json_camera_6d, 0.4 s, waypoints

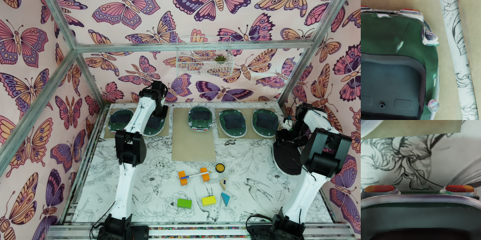R 540 126 948, 2 64 77, 100 5 -7, 95. L -114 -22 1022, 3 33 94, 98 18 -9, 38. Camera 883, -2 -63 -77
{"right": {"position": [0.540, 0.126, 0.948], "rotation": [0.082, -0.769, 0.634, 0.996, 0.049, -0.070], "gripper": 0.095}, "left": {"position": [-0.114, -0.022, 1.022], "rotation": [0.200, -0.927, 0.316, 0.979, 0.180, -0.093], "gripper": 0.038}}

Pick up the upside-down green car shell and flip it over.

{"right": {"position": [0.540, 0.126, 0.948], "rotation": [0.082, -0.769, 0.634, 0.996, 0.049, -0.070], "gripper": 0.095}, "left": {"position": [-0.115, -0.016, 1.028], "rotation": [0.201, -0.921, 0.334, 0.979, 0.180, -0.093], "gripper": 0.038}}
